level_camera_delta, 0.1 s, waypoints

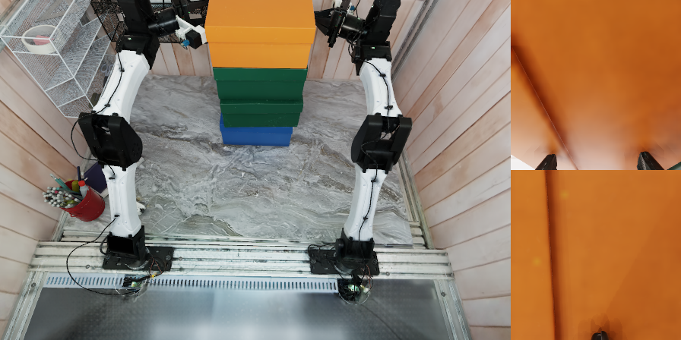R 150 451 735, -93 -8 37, -10 99 -4, 0. L -122 442 739, 92 -3 40, 3 100 1, 51. Camera 860, 0 87 49, 100 0 0

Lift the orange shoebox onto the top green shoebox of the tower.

R470504490502493500500 L523493478504509500499
